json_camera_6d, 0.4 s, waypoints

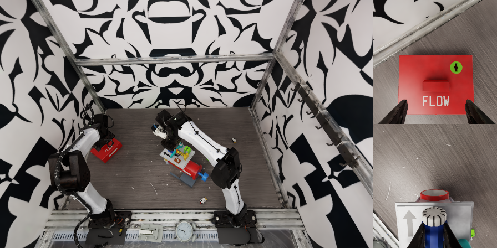R -83 113 830, -21 49 84, 55 -66 52, 20. L -492 109 965, -40 34 85, 54 -67 52, 71. Camera 921, -2 -62 -78
{"right": {"position": [-0.083, 0.113, 0.830], "rotation": [-0.810, -0.571, 0.133, 0.547, -0.655, 0.521], "gripper": 0.020}, "left": {"position": [-0.492, 0.109, 0.965], "rotation": [-0.743, -0.665, -0.081, 0.539, -0.665, 0.517], "gripper": 0.071}}

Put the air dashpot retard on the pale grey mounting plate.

{"right": {"position": [-0.074, 0.118, 0.826], "rotation": [-0.810, -0.567, 0.151, 0.551, -0.648, 0.525], "gripper": 0.000}, "left": {"position": [-0.492, 0.109, 0.965], "rotation": [-0.743, -0.664, -0.083, 0.537, -0.665, 0.518], "gripper": 0.072}}
